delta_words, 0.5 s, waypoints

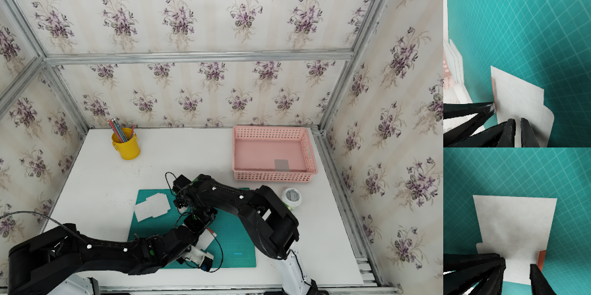R -77 851 340, -6 99 -12, 61 13 78, 26. L -95 862 316, 43 72 55, -44 70 -57, 4. Camera 881, 0 76 64, 100 0 0

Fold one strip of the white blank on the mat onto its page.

R right 8 up 4 away 12 tipleft 1 open 9 L left 3 down 5 near 1 tipnear 1 close 1
